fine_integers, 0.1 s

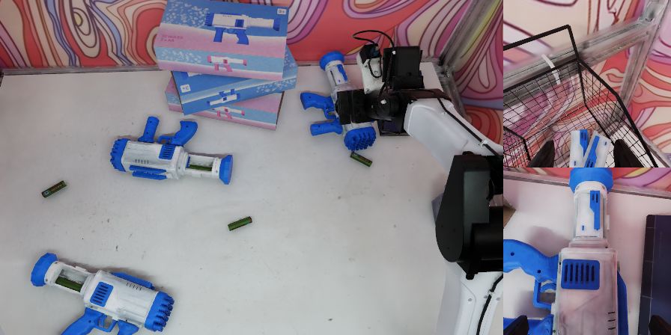R 576 -279 81, 63 13 -76, 18 -98 -2, 92. L 525 497 376, 50 77 -39, 83 -55 -2, 47. Camera 20 -17 795, 49 -3 -87, -3 -100 2
57595,-27900,8148,-28714,-2486,-10453,9230,52537,49696,37596,-19864,-10526,-13035,4748

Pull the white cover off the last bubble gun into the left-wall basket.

57862,-28269,8129,-28906,-2462,-10538,9264,52540,49708,37678,-19873,-10540,-13055,4798
